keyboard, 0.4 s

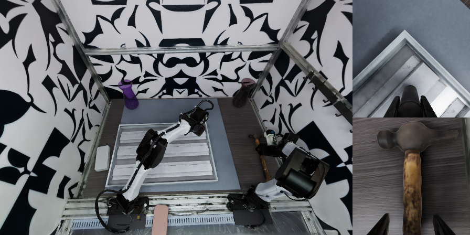R 524 844 386, -6 90 44, 99 10 -7, 52. L 147 816 513, 34 86 37, 74 0 -68, 23. Camera 880, 0 80 60, 100 0 0

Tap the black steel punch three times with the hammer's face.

R> f11 s1 L> x14
